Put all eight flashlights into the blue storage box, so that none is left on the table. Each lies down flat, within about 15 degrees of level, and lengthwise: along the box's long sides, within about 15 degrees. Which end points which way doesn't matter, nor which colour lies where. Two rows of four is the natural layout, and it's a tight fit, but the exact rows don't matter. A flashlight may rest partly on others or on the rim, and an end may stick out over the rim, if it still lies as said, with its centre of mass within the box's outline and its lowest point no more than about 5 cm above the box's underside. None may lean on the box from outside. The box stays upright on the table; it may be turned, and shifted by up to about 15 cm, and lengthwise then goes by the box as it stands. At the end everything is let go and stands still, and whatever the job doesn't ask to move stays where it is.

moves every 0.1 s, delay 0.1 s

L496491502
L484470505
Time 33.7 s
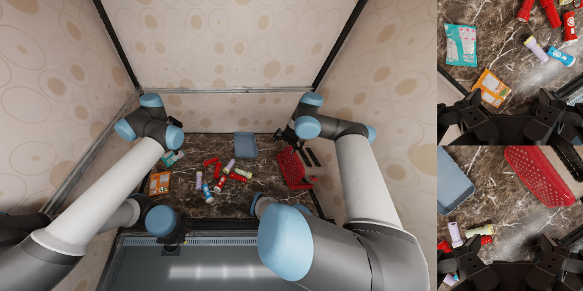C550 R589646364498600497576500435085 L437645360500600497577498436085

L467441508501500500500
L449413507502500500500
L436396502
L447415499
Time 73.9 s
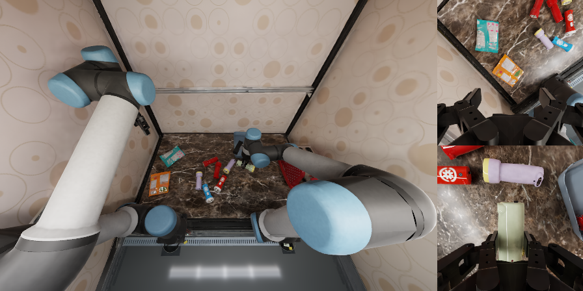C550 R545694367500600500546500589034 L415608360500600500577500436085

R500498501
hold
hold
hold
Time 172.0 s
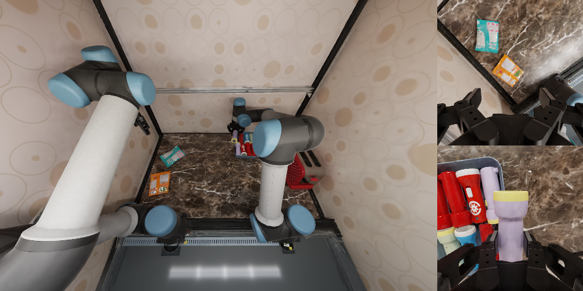C550 R536692441500600500401500514034 L415608360500600500577500436085

R522511545500490500490
R514509526500494500490
R507507513499497500490
R504505506
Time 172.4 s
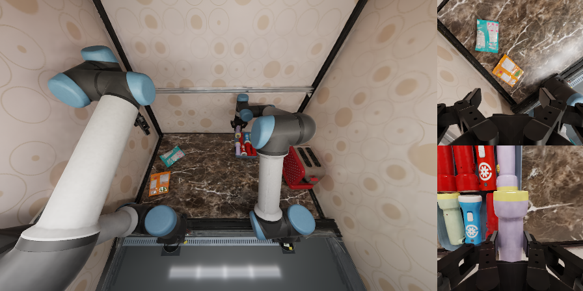C550 R541694451500600501400500506034 L415608360500600500577500436085

R502505502
R501504501
R501504500
R500503499
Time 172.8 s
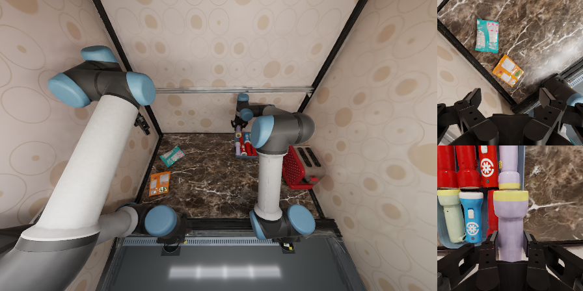C550 R542694452500600500400500505034 L415608360500600500577500436085

hold
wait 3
R500506500
R500512500
R500512500
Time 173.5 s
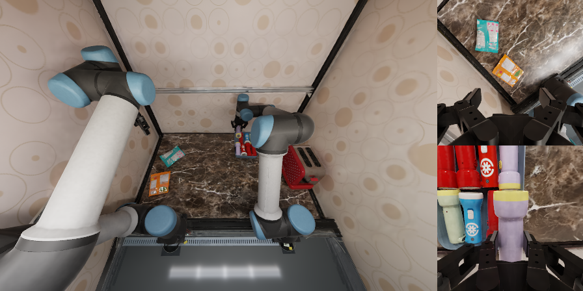C550 R542695452500600500400500505034 L415608360500600500577500436085

R500516500
R500518499
R500515499
R500517499
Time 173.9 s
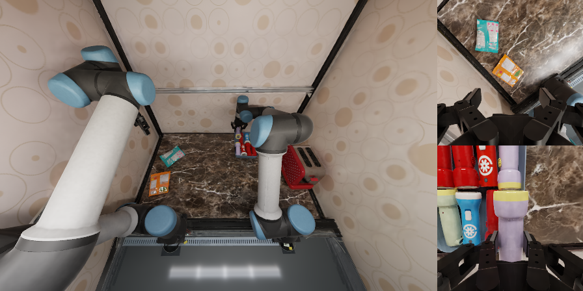C550 R542699452500600500400500505034 L415608360500600500577500436085

R500518499
R500516500
R500517500
R500517500
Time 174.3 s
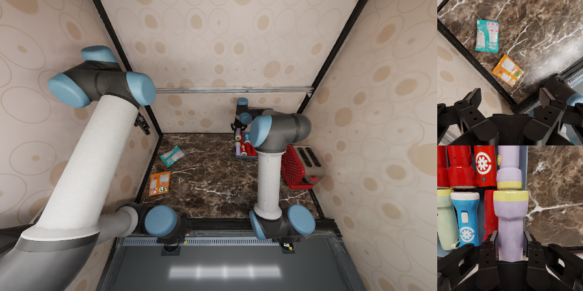C550 R542703452500600500400500505034 L415608360500600500577500436085

R500517500
R500515499
R500513499
R500509499500500500514
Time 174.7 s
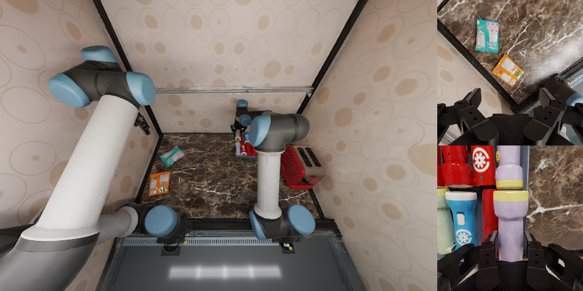C550 R542706452500600500400500505034 L415608360500600500577500436085

R500505499500500500508
R500503500500500500508
R500502500500500500508
R500495500500500500505
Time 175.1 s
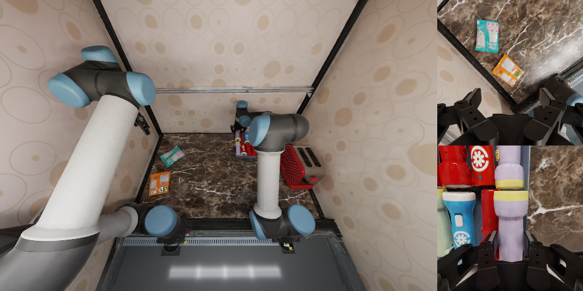C550 R542708452500600500400500505043 L415608360500600500577500436085

R500489500
R500483500
R500477500
R500475501
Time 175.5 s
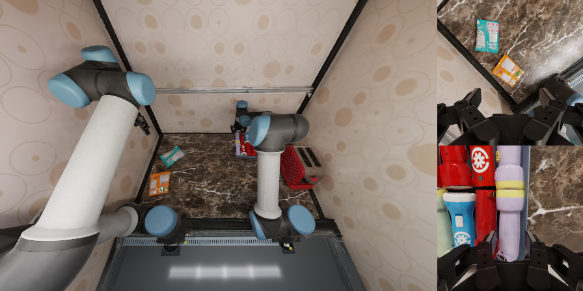C550 R542706451500600499400500505042 L415608360500600500577500436085

R500479501
R500483502
R500486502501500500540
R500488502501500500540
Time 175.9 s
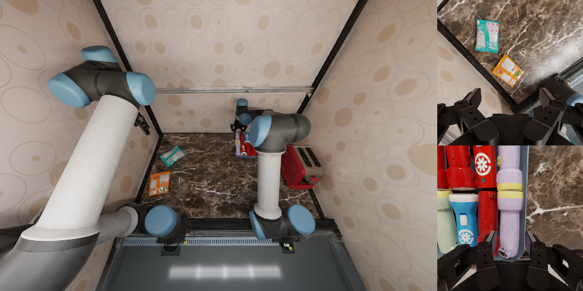C550 R542703451500600499400500505042 L415608360500600500577500436085

R500489502501500500540
R500490502501500500540
R500492502501500500530
R500494502501500500516
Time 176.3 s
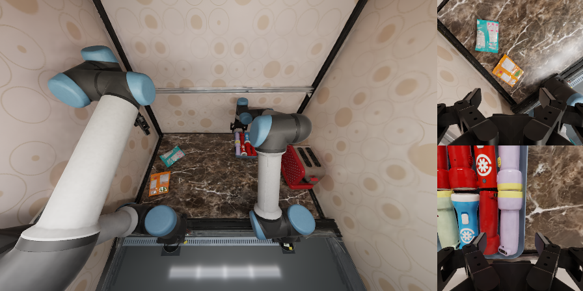C550 R542701451500600499400500505082 L415608360500600500577500436085

R500497502
hold
hold
hold
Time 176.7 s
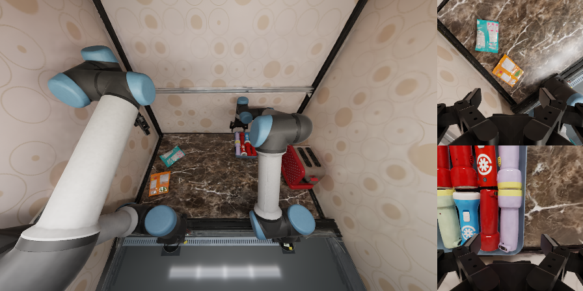C550 R542700452500600500400500505085 L415608360500600500577500436085

R500502499
R500502499
R500502499
R500502499
R500502499
R500502499
R505491499
R517462499
R533425496
R546391492
R540404492
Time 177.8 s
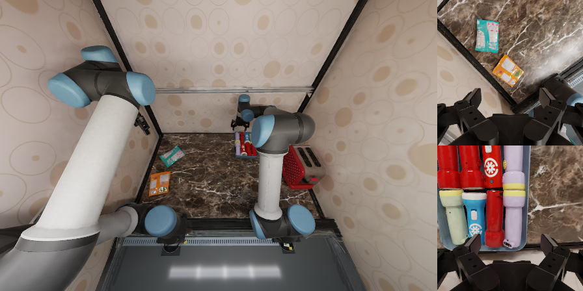C550 R546690451500600499400500505085 L415608360500600500577500436085

R541399487
R534416486
R524437489
R516458492
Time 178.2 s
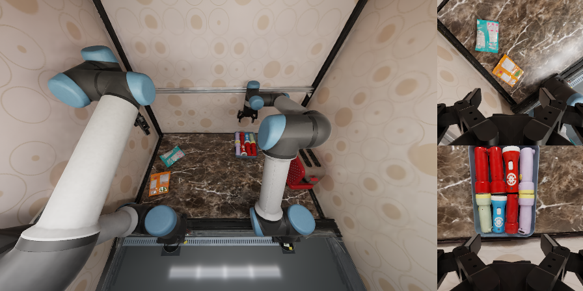C550 R556668448500600499400500505085 L415608360500600500577500436085

R509475496
R505485498
R502491500
R501493500
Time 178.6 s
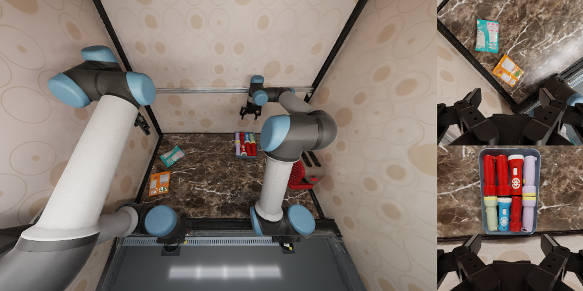C550 R558663447500600499400500505085 L415608360500600500577500436085

R501495501
R501497501
hold
hold
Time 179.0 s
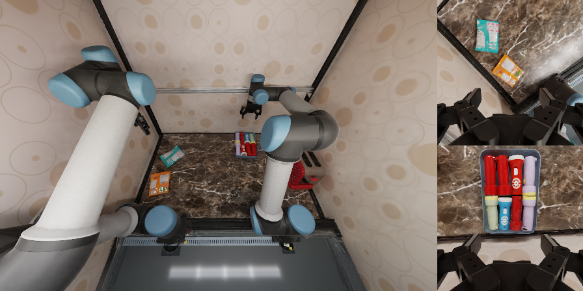C550 R558662447500600500400500505085 L415608360500600500577500436085

hold
hold
hold
hold
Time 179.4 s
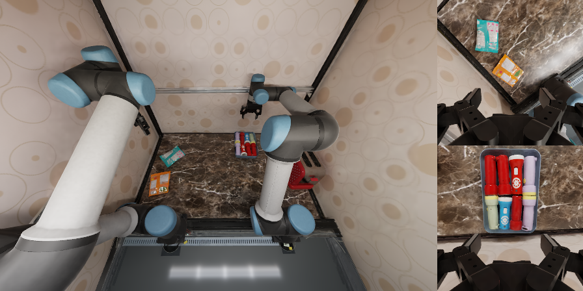C550 R558662448500600500400500505085 L415608360500600500577500436085

hold
hold
hold
hold
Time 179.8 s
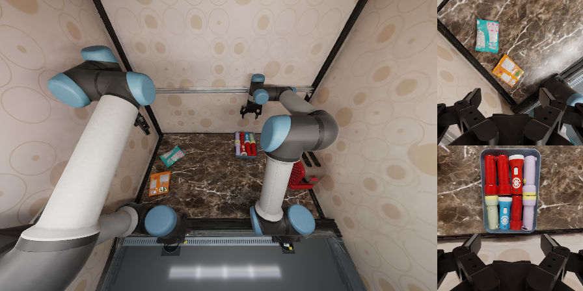C550 R558662448500600500400500505085 L415608360500600500577500436085

hold
hold
hold
hold
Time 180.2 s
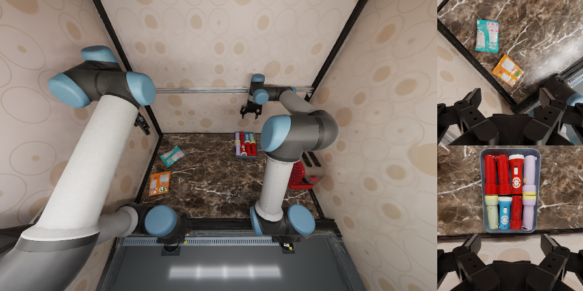C550 R558662448500600500400500505085 L415608360500600500577500436085

done
